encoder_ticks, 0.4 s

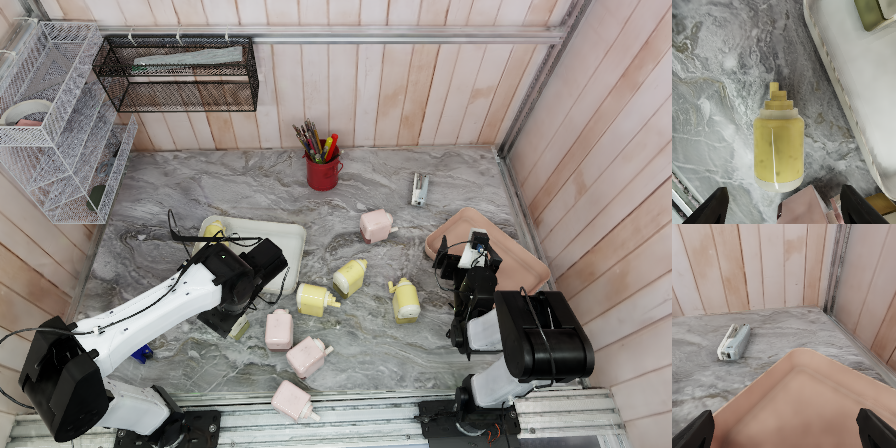R joints -2 91 9 73 10 2, 355 -344 108, 97 -20 -14, -21 -98 -1, 94. L joints -45 83 64 -73 -20 -101, 208 183 122, 21 26 -94, 83 -56 3, 74. Camera -125 -12 932, 55 -3 -83, -4 -100 1
2027,3078,2152,2876,2162,2069,94,1540,2988,2778,1219,1821,903,74

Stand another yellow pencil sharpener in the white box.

2027,3078,2152,2876,2162,2069,94,1540,2987,2778,1207,1819,903,75
